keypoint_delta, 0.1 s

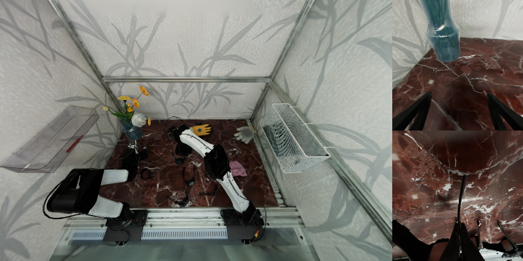R -71 724 387, 5 100 -3, 99 -6 -9, 3. L -404 720 426, -26 43 86, 96 8 26, 92. Camera 800, 0 77 64, 100 0 0

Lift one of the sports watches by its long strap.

R499496500506500498497501498
